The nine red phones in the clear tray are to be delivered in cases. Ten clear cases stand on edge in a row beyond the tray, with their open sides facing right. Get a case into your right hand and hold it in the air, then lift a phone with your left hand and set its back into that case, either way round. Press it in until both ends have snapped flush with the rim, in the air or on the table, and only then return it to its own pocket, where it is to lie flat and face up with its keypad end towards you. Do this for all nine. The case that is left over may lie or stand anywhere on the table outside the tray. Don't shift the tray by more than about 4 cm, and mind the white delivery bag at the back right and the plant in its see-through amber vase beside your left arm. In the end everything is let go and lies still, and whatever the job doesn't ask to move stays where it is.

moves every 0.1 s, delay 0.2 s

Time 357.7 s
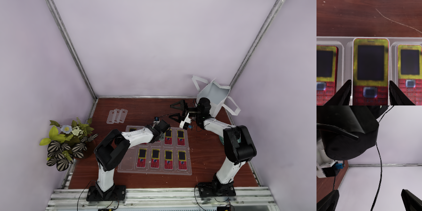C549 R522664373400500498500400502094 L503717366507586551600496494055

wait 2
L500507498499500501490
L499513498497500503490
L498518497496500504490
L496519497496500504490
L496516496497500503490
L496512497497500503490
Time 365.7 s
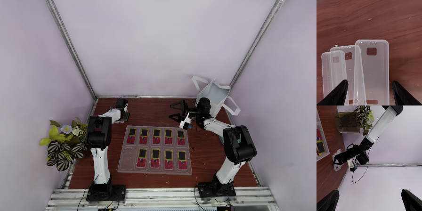C549 R522664373400500498500400502094 L433721408484584552595528485069

hold
hold
hold
L501500500499500499481
L500500499499500499481
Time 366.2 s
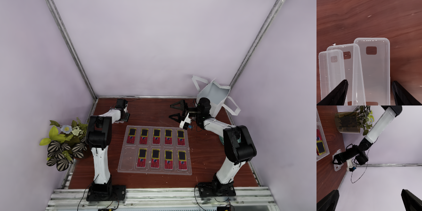C549 R522664373400500498500400502094 L433723408484584551595528484069

L500500499499500500490
hold
hold
hold
L500484501503500500500
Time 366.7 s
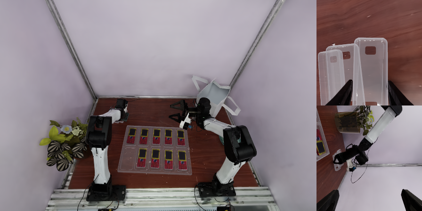C549 R522664373400500498500400502094 L433723408484584551595528484052

L500469503506500499500
L500455504509500499500
L500454504510500499500
R498505500494499500500 L501443506514500499500
R495509500488499500500 L503440504515500499500
R493511500485499500500 L503443502515500499500
R492513499481499500500 L509450493510507498500
R489514497477498500500 L516457485505515497500
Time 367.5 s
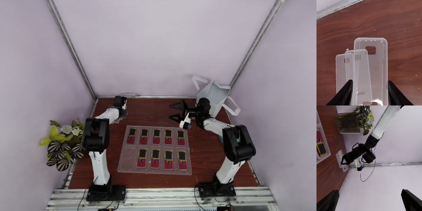C549 R522665374400500498499400508094 L433710409484580558595528487052

R486516496474498499500 L523467475501522497500
R486518496473498499500 L526474468498526497500
R487518496472498499500 L528480462496528497500
R487518496472499499500 L530482461496529497500
R487518496471499499500 L530483460496529497500
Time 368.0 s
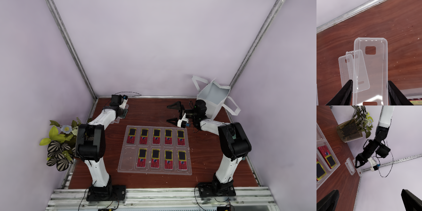C549 R518670372400501495497406535094 L438700402498579561592525470052

R487517495472499499500 L531483459495530496500
R487517495472499498500 L531483459495530496500
R487517495472499498500 L531484457495530496500
R487517494472499498500 L531484456495530496500
R487518494471499498500 L532484454495530496500
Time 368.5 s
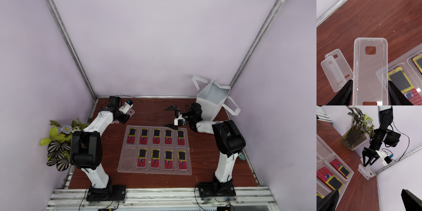C549 R514677370400502493494424564094 L448697390521584551578517439052

R488518493471499498500 L533485453495531495500
R488517493472499498500 L533484453495531495500
R488517492472499498500 L535483453495531495500
R488517492472499497500 L536480453495532494500
R488517491472499497500 L535477454496531494500
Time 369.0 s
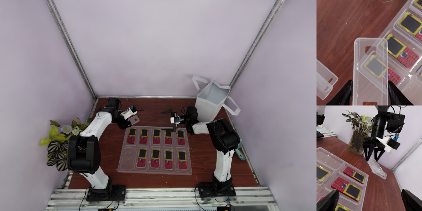C549 R510683368401502490490451586094 L457696376538587532555507417052

R488516491473499497500 L534476455496531494500
R487517491473499497500 L526479465498523494500
R485517490472499497500 L517482476499515495500
R474511490479498497500 L510486485501508496500
R464504490485497498500 L508486490502505496500
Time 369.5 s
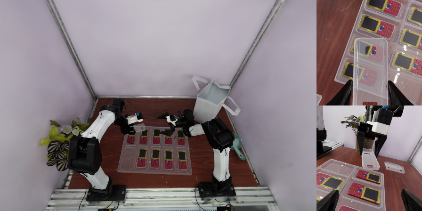C549 R505689364401503486486483598094 L467693363548587511526498403052

R459498491491497499500 L508486493502504496500
R469496497495498500500 L508486494502503496500
R475497499496500500500 L507487495502502497500
R479499500497500500500 L505490497502502498500
R478498498 L503495499
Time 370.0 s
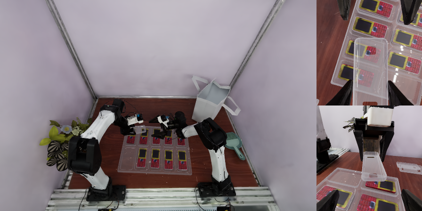C549 R493690360402503480480499598094 L469691361551586508522497402052

R478498496499499500500
R482498497
R485499499
R487499500500500500500
R487499500
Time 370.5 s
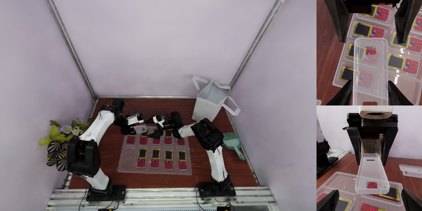C549 R487689358402503479479500598094 L470689360552585509520498402052

R487499499
R487499498
R490500499
R493500500
R495500501
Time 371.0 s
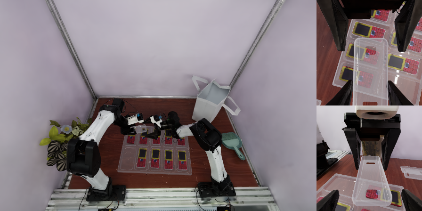C549 R483689358402503478478501598094 L470689360552585509520498402052

R496500501
R496500501
R496499501
R496499500
R497499499
hold
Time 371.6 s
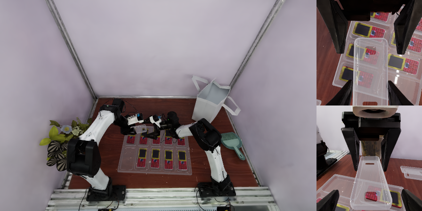C549 R482689358402503479479501598094 L470689360552585509520498402052

hold
hold
hold
R501500501500499500460
R501500501500499500460
R501500500500499500460
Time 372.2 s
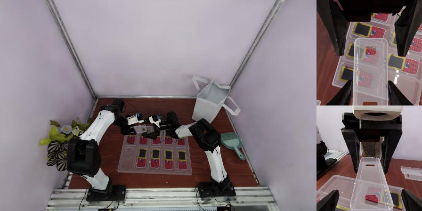C549 R482689358402503479479501598085 L470689360552585509520498402052

R501500500500499500460
R501500500500500500460
R501500500500500500460
R501501500500500500460
L500500500500500500522
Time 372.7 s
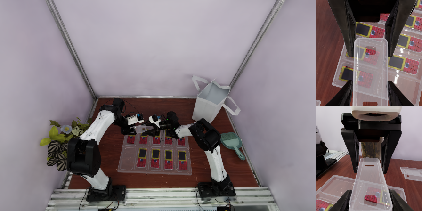C549 R481689358402503479479500598054 L470689360552585509520498402052

L500500500500500500522
L500500500500500500513
hold
hold
hold
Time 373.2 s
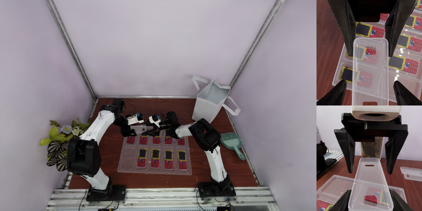C549 R481689358402503479479500598054 L470689360552585509520498402074

R515500503 L500495500
R530500507 L500490500
R539499508500501500490 L500487499
R546494511501503500490 L500488497
R545487508503503502490 L499490494
R542480505505503503490 L499492494
R542476504506504503490 L501500496497494500488
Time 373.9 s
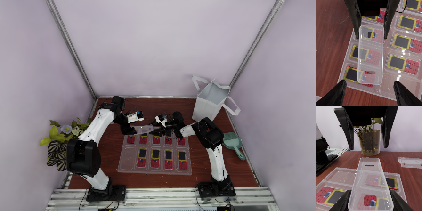C549 R493694362402505482482507598054 L470685362552584511520501402074

R543476503505505503490 L504507498497488500488
R542477503505505503490 L506512499497484499493
R537470505505505502490 L506512501499481499500
R533462507505505502490 L505508505501479498500
R528457507504504502490 L505506508503479498500
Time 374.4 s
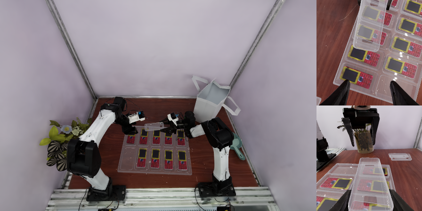C549 R510691366401504490490506599054 L472687361551585512528497404063

R525454506503504501490 L505506509503479498500
R523456505500504501490 L505507510503479498500
R521456504499503500490 L504506510503479498500
R521452504500504501490 L504506511503478498500
R522450503500504501490 L504506511503477498500
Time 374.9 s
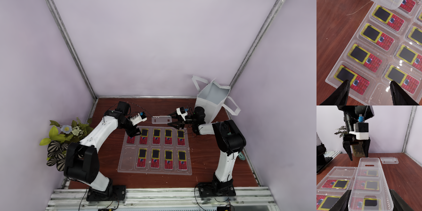C549 R521678370400503497497502600054 L474692362548585522547496412063

R521451501500504501490 L504506511504478498500
R514464499 L504507512504475498500
R507476498 L505509514504472497500
R502487497 L505510515505470497500
R502489498 L505510516505468497500
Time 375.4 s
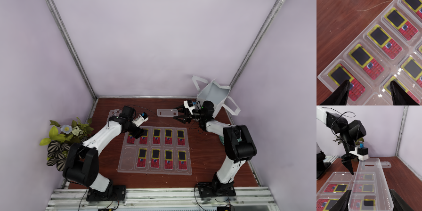C549 R528665372400502502502501600054 L477698364541585532566495425063

R502488498 L504510517505467497500
R501488498 L504510518505467497500
R501488498 L502515517504467497500
R501489499 L501520515503466497500
R501493500 L496522512503466497500
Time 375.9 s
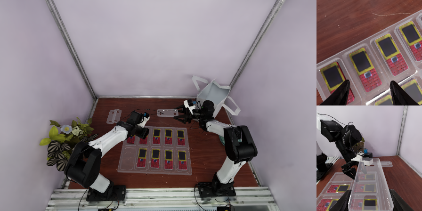C549 R528664372400502502502504600054 L482703366530584545586496450063

R501498501 L494520510503467497500
L491513508504474498500
L490511507503481499500
L490511505502486500500
L491513503501490501500
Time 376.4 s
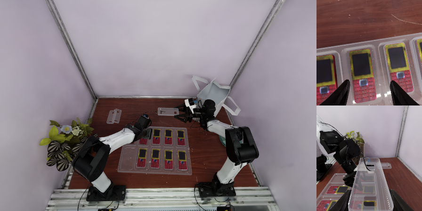C549 R529661372400502502502502600054 L483711367516584552598494479063

L492515501500492502500
L492514499500493503500
L492513500500494503500
L492512499500494503500
L493510500500495502500
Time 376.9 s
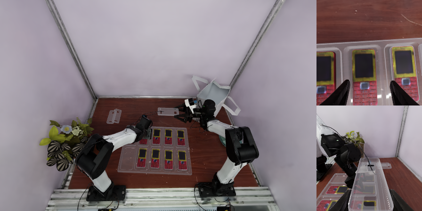C549 R529661372400502502502502600054 L482714368511585552599495487063

L493508500501496502500
L494505500501496501500
L494504500502496501500
L493504500502497502500
L493504500502497502500
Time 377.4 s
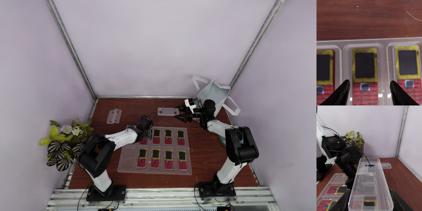C549 R529661372400502502502502600054 L482716368510585551599495489063

L494503500501497501500
L497501501
hold
hold
hold
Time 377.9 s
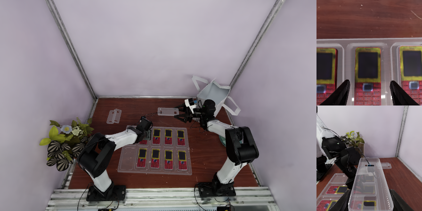C549 R529661372400502502502502600054 L480717367507585552600497492063

hold
L499507498498501502500
L499514497496501503500
L498520496495501504500
L497522495494501504500
L498518496495501503500
L498514496496501503500
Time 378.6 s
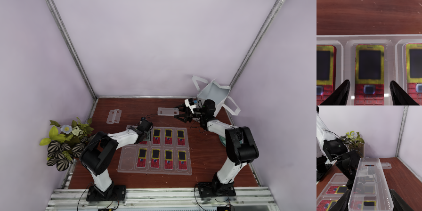C549 R529661372400502502502502600054 L480721367505587550600499492063

L499512497497501503500
L498512496497501503500
L497511496496500503490
L496509496497500502490
L497507496497500502460
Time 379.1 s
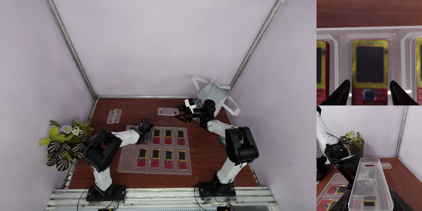C549 R529661372400502502502502600054 L480726366503588547600501492060

L497507496497500502460
L497507495497500502460
L496507496497500502460
L496507496497500502460
L498492498500500500490
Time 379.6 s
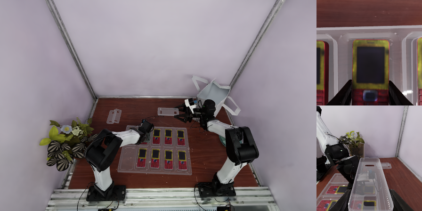C549 R529661372400502502502502600054 L480726366503588547600501492052

L501477501504501497490
L503462504508501494490
L503461505508500494490
L506451508510505493490
L507447509509510494490
L508454507508510495490
L507452508507516496490
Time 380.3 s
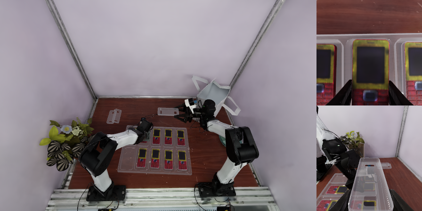C549 R529661372400502502502502600054 L480719366506586551600498491052

L506451508505522497490
L502448505504527498490
L500445501504530498490
L499446495504532499490
L497449491504534499490
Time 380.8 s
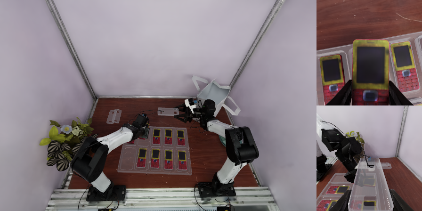C549 R529661372400502502502502600054 L479708368517585550596497472052

L496450489503534499490
L495450488503535499490
L496449487504535499490
L496449485504535499490
R494514499500498499490 L497453483504533498490
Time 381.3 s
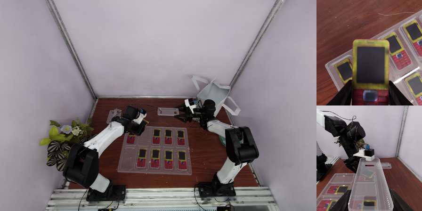C549 R529661372400502502502502600054 L475695367530586540582498442052

R489528498 L498457483503530498490
R484541497500496499490 L498461483503528498490
R481546493500495500490 L498464484502526498490
R479543490502495500490 L498467485501525497490
R480537488504495500490 L497470485501525497490
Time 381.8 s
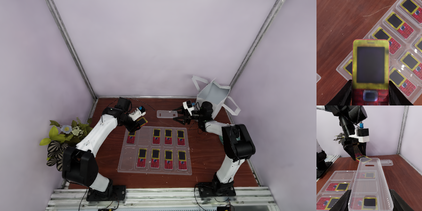C549 R527670372400503501501505600054 L472682365540587530560500420052

R476531488506495501490 L499477485501525497490
R472529488506494501490 L500484486501525497490
R469528487506494501490 L502489487501524497490
R463519488505494501490 L504498490501520496490
R459509490506494502490 L505505492502516496490
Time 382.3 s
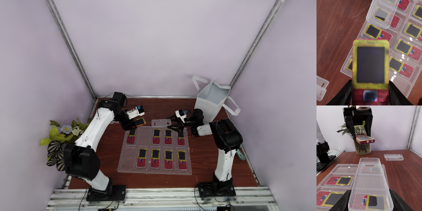C549 R519687367400504492492507599054 L469678362544588517537500407052

R454501493506493503490 L506511494503513495490
R453497494505494503490 L505507495502509495490
R453496493503495502490 L506499499503506494490
R457496493502496501490 L506490502505504493490
R468497496 L506488502504503493490
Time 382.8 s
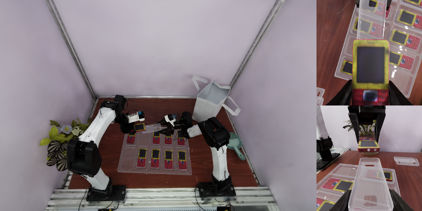C549 R503692362402503481481502598054 L469684360544590508523497403052

R473498498 L506489500504503493490
R477500498 L506488500503503494490
R476499498499501500490 L505489500503502495490
R477499497 L504491499502501496490
R480499498 L502492499502501497490
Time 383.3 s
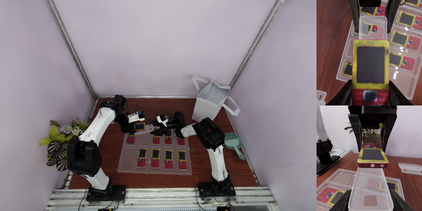C549 R492690359403502478478500597054 L470684360547588509521498402052

R484499499 L501493500
R485498500 L500494500
R486499500 L500496500
R485499499 L500497500
R486500498 L499498501
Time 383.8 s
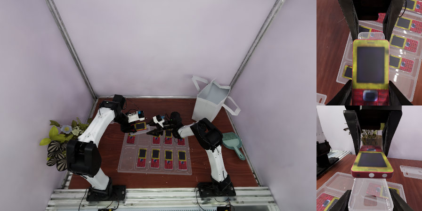C549 R487689358403501478478500597054 L471682360550586509520499402052

R488500499
R491501499
R493501500
R494501500
R494501500
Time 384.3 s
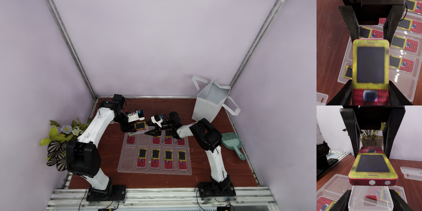C549 R484688358402502478478500598054 L471681360550586510520500402052

R494501500
R494501500
R496501499
hold
hold
hold
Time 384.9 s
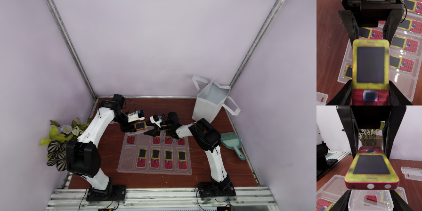C549 R483689358402502478478501598054 L471681360550586510520500402052

hold
L501505500500499501490
L501508500499499502490
L502511500499499503490
L502513500499499503490
L502516500498499503490
L503517499497499503490
L503515499497499503490
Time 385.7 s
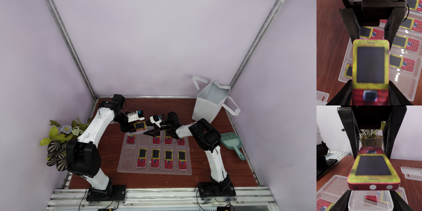C549 R483689358402502478478501598054 L470682361549587511520501402052

L504513499498499502490
L503513499497499502490
L503513498497499502490
L503511498497499502490
L503511498497499502490
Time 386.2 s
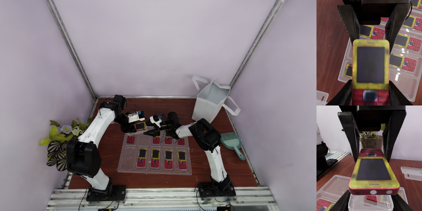C549 R483689358402502478478501598054 L470683361548587511520501402052

L502510499
L500508500
L500505501
hold
hold
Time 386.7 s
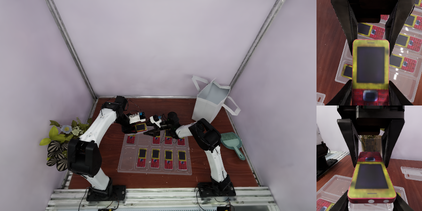C549 R483689358402502478478501598054 L471686360546588509521499402052

hold
L500501500
L500503500
L500503500501500499521
L500502500501500499521
L500500500501500500519
L500498500
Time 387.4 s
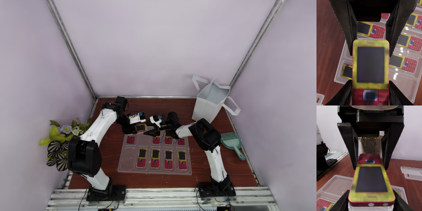C549 R483689358402502479479501598054 L471687360546588509521499402062

L500498499
L500498499
L500505499
L500512499
L500513499
L500509500
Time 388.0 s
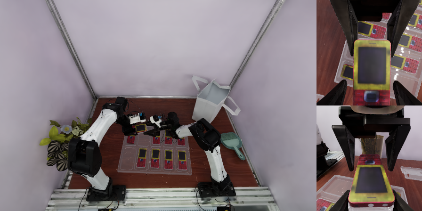C549 R483689358402502479479501598054 L471688361546588509521499402072

L500502502502500499460
L500500502501500499460
L500499501501500499460
L500498501501500499460
L500498501501500499460
